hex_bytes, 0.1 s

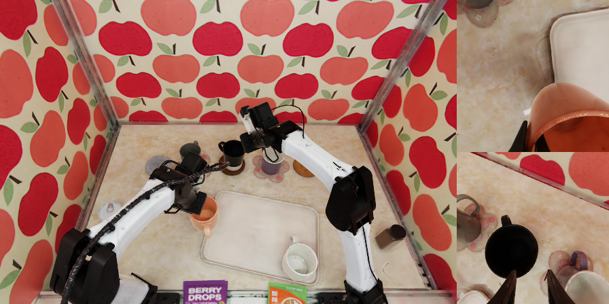R 84 710 625, -29 77 57, 89 -1 46, 35. L -97 755 390, 9 96 25, 94 0 -34, 8. Camera 879, 2 78 63, 100 -2 0

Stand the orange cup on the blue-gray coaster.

8008008008008008009FC8936E68288277FC787FFF
